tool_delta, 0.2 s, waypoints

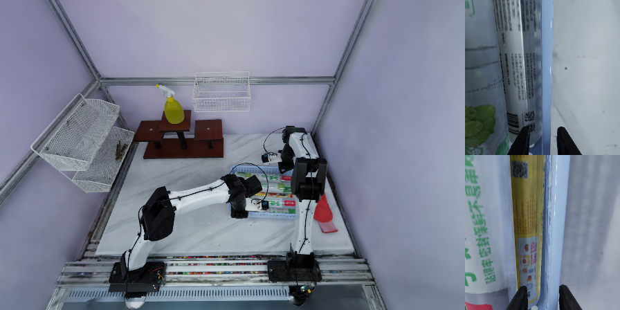R 241 809 559, -8 100 -4, 5 5 100, 27. L 33 805 333, 14 99 5, -6 5 -100, 27. Camera 884, -1 78 63, 100 1 0

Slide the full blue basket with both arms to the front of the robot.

R500506511497500499494 L501500516501502499494
